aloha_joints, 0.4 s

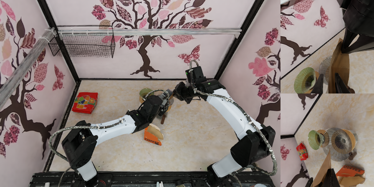R joints 20 90 88 -52 -12 57, 371 -135 260, 49 40 -78, -39 -70 -60, 1. L joints -54 95 67 9 -21 14, 348 -67 255, 82 -49 -30, -57 -75 -34, 18. Camera -152 57 885, 65 0 -76, 0 -100 0
[-0.940, 1.651, 1.170, 0.159, -0.370, 0.238, 0.19, 0.346, 1.565, 1.543, -0.903, -0.213, 0.998, 0.01]

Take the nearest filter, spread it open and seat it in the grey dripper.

[-0.925, 1.645, 1.182, 0.130, -0.335, 0.204, 0.13, 0.346, 1.565, 1.543, -0.903, -0.213, 0.998, 0.00]
